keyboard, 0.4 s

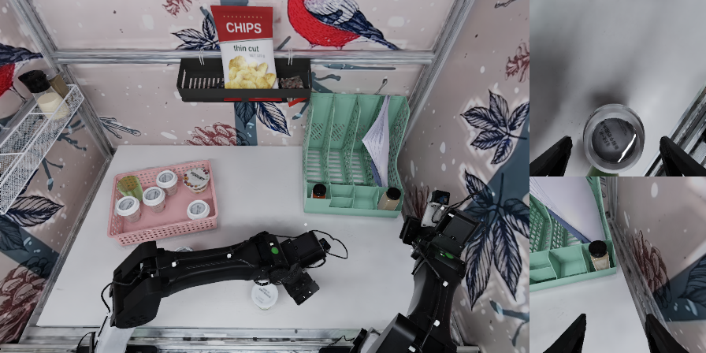R 416 691 408, 25 59 77, 95 1 -31, 54. L 91 780 296, 32 93 20, 53 0 -85, 84. Camera 877, 0 77 64, 100 0 0

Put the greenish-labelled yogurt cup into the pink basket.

L> a7 f14 s3 k1 j2
